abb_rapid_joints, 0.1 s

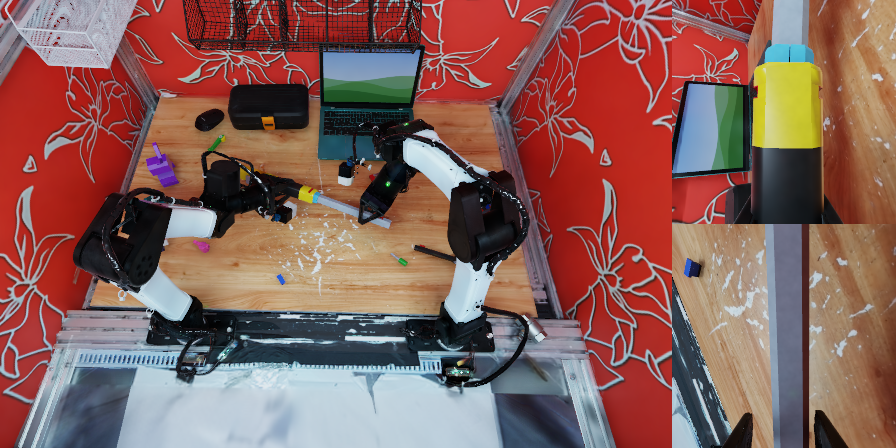R joints 23 108 86 -74 -30 -41, 263 -101 107, -30 43 -85, 80 -37 -47, 37. L joints -16 94 32 35 36 89, 348 95 94, 52 -77 -37, -44 12 -89, 33. Camera -154 -33 869, 46 0 -89, 2 -100 1
T_ROB_R: MoveAbsJ [23.3,108.3,85.7,-74.1,-30.1,-40.7], vmax, fine, tool0;
T_ROB_R: g_MoveTo 37.2;
T_ROB_L: MoveAbsJ [-16.2,93.9,32.2,34.9,36.0,89.1], vmax, fine, tool0;
T_ROB_L: g_MoveTo 33.0;

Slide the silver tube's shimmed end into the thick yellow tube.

T_ROB_R: MoveAbsJ [22.0,106.3,84.3,-74.5,-29.6,-42.3], vmax, fine, tool0;
T_ROB_R: g_MoveTo 37.5;
T_ROB_L: g_MoveTo 20.7;
